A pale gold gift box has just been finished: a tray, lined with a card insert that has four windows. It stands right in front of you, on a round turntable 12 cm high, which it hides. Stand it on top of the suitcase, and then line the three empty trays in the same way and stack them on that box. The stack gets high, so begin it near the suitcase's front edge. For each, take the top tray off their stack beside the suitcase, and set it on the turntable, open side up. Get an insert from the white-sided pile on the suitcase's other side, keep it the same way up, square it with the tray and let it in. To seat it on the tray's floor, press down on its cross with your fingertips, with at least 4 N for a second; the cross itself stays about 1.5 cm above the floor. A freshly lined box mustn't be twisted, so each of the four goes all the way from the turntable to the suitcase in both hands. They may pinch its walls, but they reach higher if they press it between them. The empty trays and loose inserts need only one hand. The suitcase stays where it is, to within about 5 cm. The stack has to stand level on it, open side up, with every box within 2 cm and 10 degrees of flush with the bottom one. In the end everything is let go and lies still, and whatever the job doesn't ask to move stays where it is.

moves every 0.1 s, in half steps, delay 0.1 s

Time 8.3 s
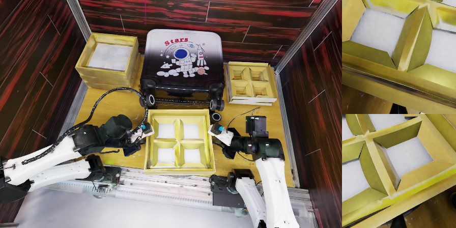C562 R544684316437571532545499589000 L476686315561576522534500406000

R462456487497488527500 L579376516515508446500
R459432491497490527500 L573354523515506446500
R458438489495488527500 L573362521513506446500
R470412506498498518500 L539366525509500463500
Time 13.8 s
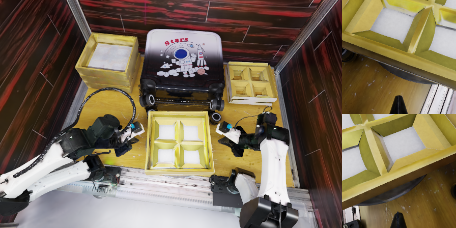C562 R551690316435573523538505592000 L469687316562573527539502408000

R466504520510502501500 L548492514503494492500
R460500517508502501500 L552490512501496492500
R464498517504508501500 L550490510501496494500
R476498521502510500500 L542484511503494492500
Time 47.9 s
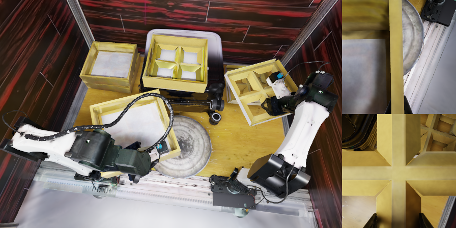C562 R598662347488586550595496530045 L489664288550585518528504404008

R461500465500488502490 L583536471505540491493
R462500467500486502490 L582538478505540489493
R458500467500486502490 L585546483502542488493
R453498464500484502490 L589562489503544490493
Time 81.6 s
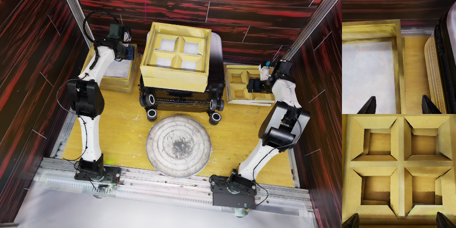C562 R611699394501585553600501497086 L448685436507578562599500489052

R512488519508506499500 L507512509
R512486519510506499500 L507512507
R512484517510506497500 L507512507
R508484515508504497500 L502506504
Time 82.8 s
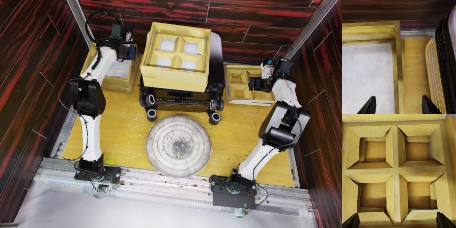C562 R613697397504582557600500493086 L449686437506578563599501490052

hold
R498514502496498500500 L503512506
R499530508494498501500 L504522514498498498500
R498558514488496500500 L505540526496496499500
R496582519484496500500 L506554533496492499500
R496578517484494500500 L505554528496492499500
R496570515488494498500 L504552520496494499500
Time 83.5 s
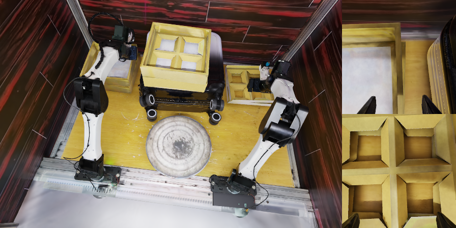C562 R615708399503586550600501492086 L449694442505579561600500492052

R492556515492494497500 L506542515
R490548515494492497500 L506530515502496498500
R490540513496492497500 L506524513
R491536509498494496500 L505524509
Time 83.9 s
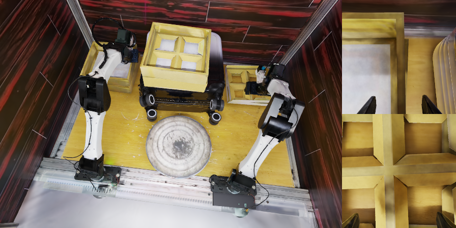C562 R615716401503588547600501493086 L450699444504579561600499494052

R491530505498494496500 L504526503
R488528503498494498500 L504530500
R486534500496494499500 L503536496
R485536496496494500500 L503538494
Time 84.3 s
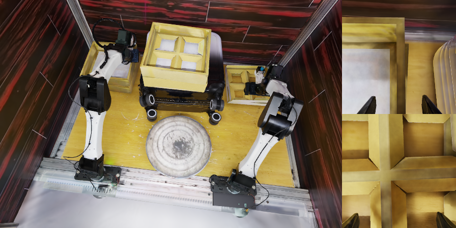C562 R616718402504588547600499493086 L450700445504578563600499495052

R485532494496494500500 L503532494
R483534492496494500500 L503534492494500503500
R483538490494494501500 L503536492494500503500
R483538490494494501500 L503536492494500503500
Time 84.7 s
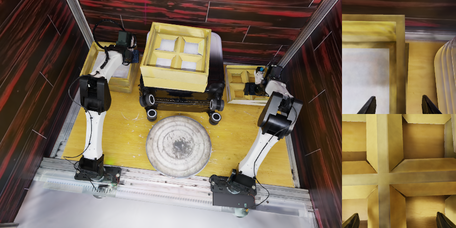C562 R616720403504587549600499493086 L450701446504578563600499495052

R483534490492494501500 L503534490494500503500
R482530488494494501500 L501530490494500501500
R482526488494494501500 L501526490494500501500
R483524490494494501500 L501522492
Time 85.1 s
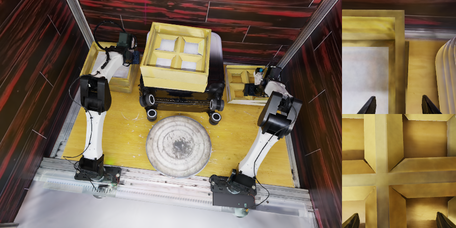C562 R616721403504587548600499493086 L450703445504578563600499495052

R483522490494494501495 L501522492494500501460
R485520490494494501495 L501522492494500501460
R489516491494496501490 L501518492496500500468
R495510495496498500490 L501512494496500500488
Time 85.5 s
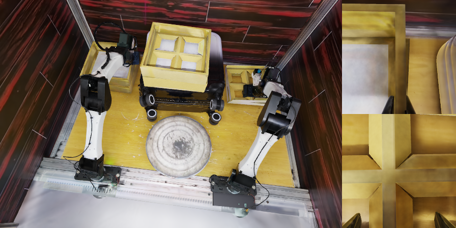C562 R614723402503588547600499496079 L450705445503579562600500495008

R500504496498500500490 L501506496498498500493
R500500498500500500490 L499506494496498499493
R500500498500500500490 L501506494496498499493
R500500498500500500490 L501506494
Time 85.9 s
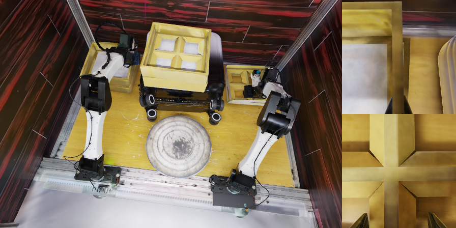C562 R614724401503589546600499496063 L450705445503578562600501495008

R500498500500500500490 L501506496
R500496500500500500490 L500506496
R500496500500502500490 L500506496
R500496500500500500490 L500506496
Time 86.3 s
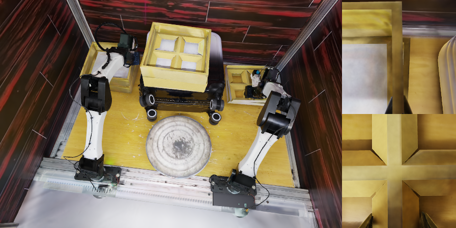C562 R614724401503589546600499496049 L450705445502578562600501495007

R500498500500500500490 L500506496
R500498500500500500492 L500506496
R500498500500500500495 L499506494
R500498500500500500495 L499506494
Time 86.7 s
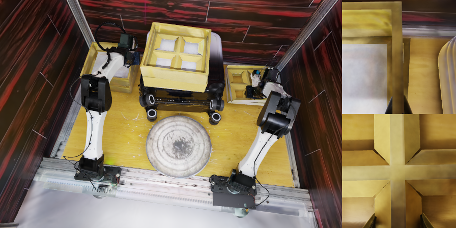C562 R614724401503589546600499496046 L450705445502578562600501496007

R500498500500500500505 L499506494
L499506494
L499506494
L499506494
L499506494
L499506494
L500506496
L501504496
L501504496
L502504498
L500504498
L502504498
L502504498
L502504498
hold
L500504498
hold
hold
L502502498
L502502498
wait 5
R500486500 L502490498
R500476498 L500480498
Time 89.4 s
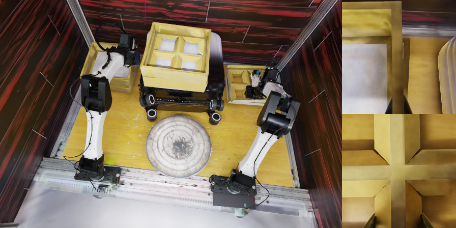C562 R614724401503589545600499496046 L450705445502579562600500496007

R501452494 L501452490
R501432490 L500426484
R504422485 L498410468502506502493
R506420485506498497500 L496394454506510501493
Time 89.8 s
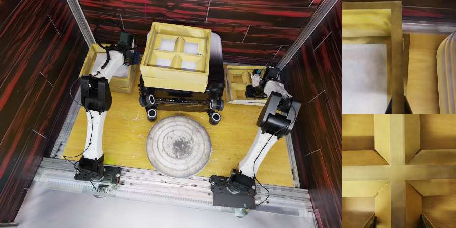C562 R613720399501590543600500496046 L450703442502582557600500497007

R508430487508496497500 L497380446510512503493
R508442485508494499500 L496374440514514502494
R510450483508494499500 L497368448523516505493
R512450482508496501500 L496362454529520506493
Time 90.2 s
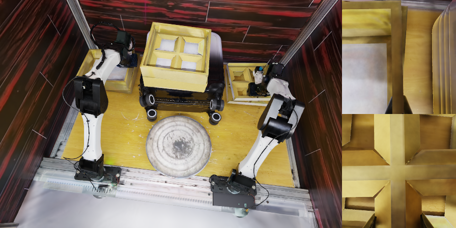C562 R613712396501590543600499499046 L449698427505588547600496496007

R508458487508496501500 L497368478535518508493
R506462485506496501500 L498360484539520509493
R504462481506496503500 L498358482544522513493
R505460479506494503500 L496354470544524513493
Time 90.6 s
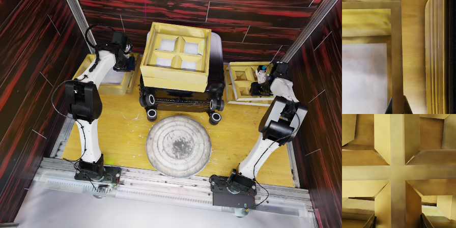C562 R613708394501590543600499500046 L449692416508590543600494494008

R506462483508496503500 L496360486546522512493
R504462481508496501500 L496360486548522512493
R501464480508496503500 L496368480546524514493
R501464476506494503500 L494372467544524515493
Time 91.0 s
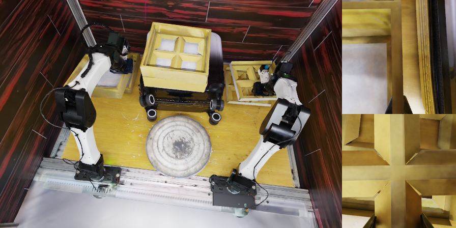C562 R614703391500590544600500502046 L450685406511590543599493490008

R504470481506496503500 L494376483546524514493
R503470479506496503500 L494374481548524514493
R501468480506494503500 L495378474546524514493
R501464476506494503500 L495380460544524515493
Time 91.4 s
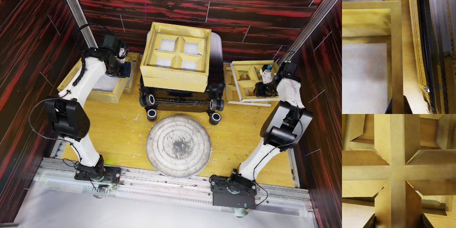C562 R614700388498590544600500503046 L450678396512589544599494485008

R501468480506496503500 L495386476546522512493
R499468480506496503500 L495388474546524512493
R499468478506494503500 L494392470546524512493
R499466474508494503500 L497394458544526513493
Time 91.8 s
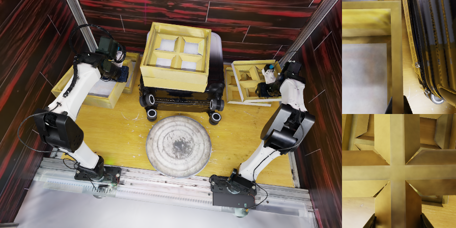C562 R614696385497590544600501505046 L450672385515588544598494480008

R501470480508496503500 L497398472544524513493
R499470478508496503500 L496398470546524510493
R497472478506494503500 L497406464546524510493
R497470474506494503500 L500408452544526511493
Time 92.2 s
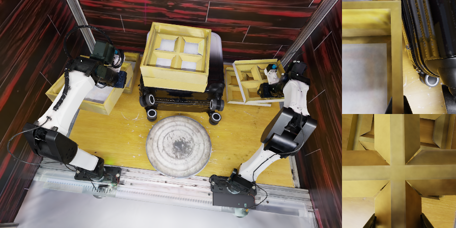C562 R614692382496589546600501506046 L451667374517588545596494474008

R497474478506494503500 L500410468544524511493
R497472478506494503500 L500412470546524510493
R497472476506494503500 L503420463544524511493
R497470474506494503500 L506422451544526511493
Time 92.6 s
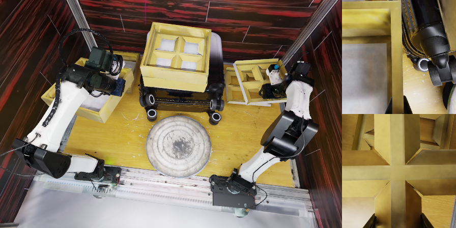C562 R614688378495589546600502508046 L453662362521587544594494467008

R498472480506496503500 L500422468543522509493
R495470478506494503500 L498426470545520506493
R493470479506494503500 L502434468543522507493
R495466474508494503500 L510436454543524507493
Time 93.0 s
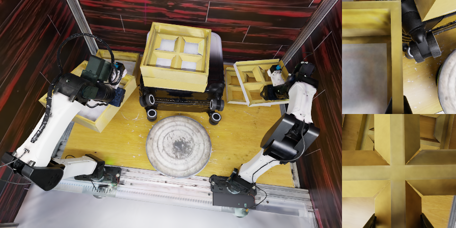C562 R614686375493589545599502510046 L455660350525587542590495458008

R496466480510494501500 L505434473543520505493
R494466481510494501500 L505436473545518502493
R491470479508494503500 L510442470543520503493
R491472475506494503500 L517442460542524501493
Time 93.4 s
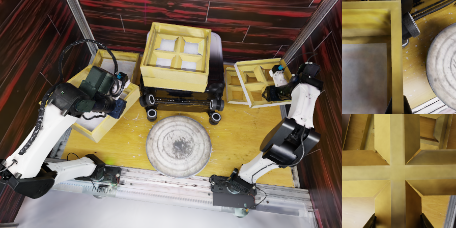C562 R613681371493588547599501512046 L459658338528587540585496448008

R493478479506494503500 L511442478544520498493
R491476479506494503500 L510444481544518495493
R489474477506492503500 L517448476541520493493
R487472473506492503500 L526448463541524491493
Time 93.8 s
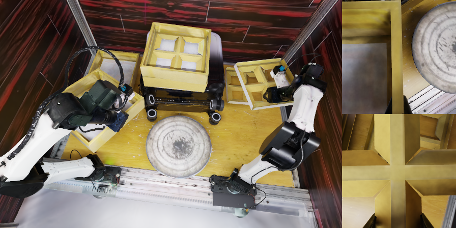C562 R612678368491588547599502514046 L462657326532587537578498437008

R489474479508494503500 L520446483541518489493
R487474479508494503500 L520448485538516485493
R485476478508492503500 L528450482538518481493
R483476474506492503500 L538450467536526479493
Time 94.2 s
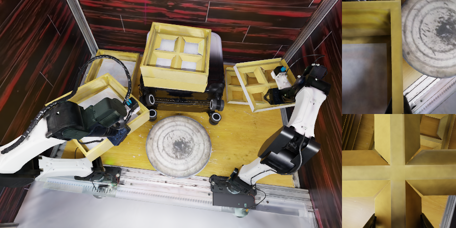C562 R611675364490588547599502517046 L465657314534588534568501427008

R485482480506494503500 L532450486535518477493
R483484478504492503500 L537452489533516476493
R481486476504492503500 L548456484531520474493
R478484472504492503500 L561458468529528472493
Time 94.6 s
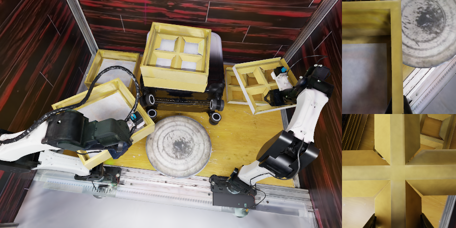C562 R609672361489587547598501520046 L468657304539587531558503418008

R483486478506494503500 L553456485527520470493
R481486478506492503500 L563460486526520468493
R479488476504492503500 L576460482524526465493
R474488473504490503500 L591464468524534465493
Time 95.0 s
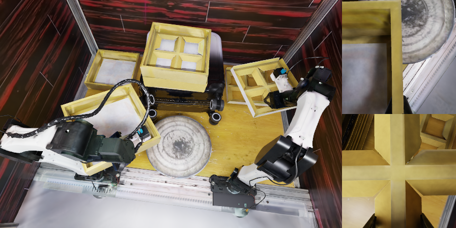C562 R606669357488587548597500523046 L473661296539588527547506412008

R479490478504492503500 L580454482521526461493
R479492478504492503500 L587460483519530461493
R477492477504492503500 L595466484517534462493
R472492473504490503500 L608474474517540462493
